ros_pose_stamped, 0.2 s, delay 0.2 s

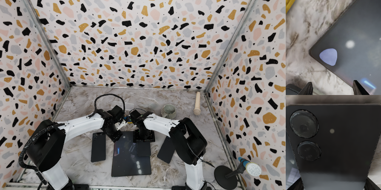R 264 -63 21, 1 0 -100, 6 -100 0, 80. L 279 110 51, 12 -7 -99, -67 -74 -3, 56. Camera -99 -40 831, 68 -1 -74, 1 -100 3
right_pose: {position: {x: 0.2644, y: -0.0631, z: 0.0205}, orientation: {x: -0.999, y: -0.032, z: -0.004, w: 0.002}}
right_gripper: {position: 0.0799}
left_pose: {position: {x: 0.2787, y: 0.1097, z: 0.0512}, orientation: {x: 0.931, y: -0.359, z: 0.070, w: 0.011}}
left_gripper: {position: 0.0559}

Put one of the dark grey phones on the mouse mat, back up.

right_pose: {position: {x: 0.2624, y: -0.0641, z: 0.0166}, orientation: {x: -0.999, y: -0.032, z: 0.000, w: -0.002}}
right_gripper: {position: 0.0996}
left_pose: {position: {x: 0.2421, y: 0.1048, z: 0.0753}, orientation: {x: 0.946, y: -0.230, z: 0.227, w: 0.011}}
left_gripper: {position: 0.0946}
